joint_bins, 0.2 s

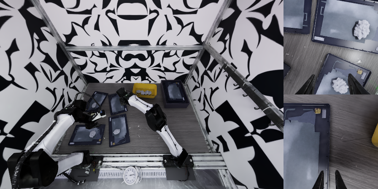R joints 44 142 126 -42 13 21, 462 87 55, 50 19 -84, 34 -94 -1, 20. L joints 3 72 53 -60 18 68, 235 264 111, 17 -31 -94, -91 -40 -4, 57. Camera -49 -55 801, 62 -1 -78, -1 -100 1

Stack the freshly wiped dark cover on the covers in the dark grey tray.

128 129 129 127 129 129 57 128 129 129 127 128 128 152
